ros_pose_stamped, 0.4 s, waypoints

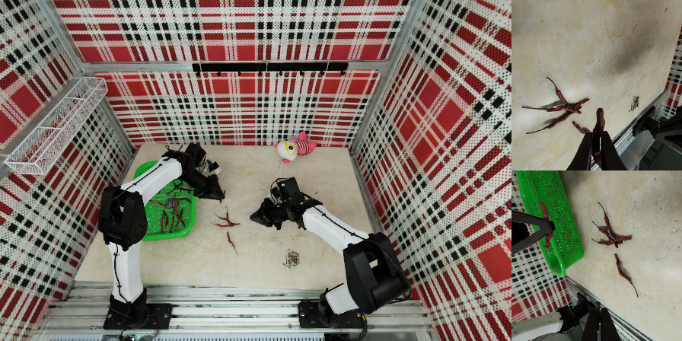R 279 -63 137, 16 77 -61, -22 -58 -79, 2. L 376 64 125, -9 -63 -77, -12 -76 63, 7. Camera -127 -70 878, 64 0 -77, 0 -100 0
right_pose: {position: {x: 0.2789, y: -0.0626, z: 0.1366}, orientation: {x: -0.887, y: 0.136, z: -0.024, w: 0.440}}
right_gripper: {position: 0.0022}
left_pose: {position: {x: 0.3764, y: 0.0643, z: 0.1251}, orientation: {x: 0.939, y: -0.070, z: -0.021, w: 0.337}}
left_gripper: {position: 0.0075}

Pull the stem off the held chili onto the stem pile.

right_pose: {position: {x: 0.1931, y: -0.1825, z: 0.0859}, orientation: {x: -0.943, y: 0.001, z: 0.008, w: 0.333}}
right_gripper: {position: 0.0001}
left_pose: {position: {x: 0.3879, y: 0.2289, z: 0.1305}, orientation: {x: 0.990, y: -0.025, z: 0.000, w: 0.141}}
left_gripper: {position: 0.0033}
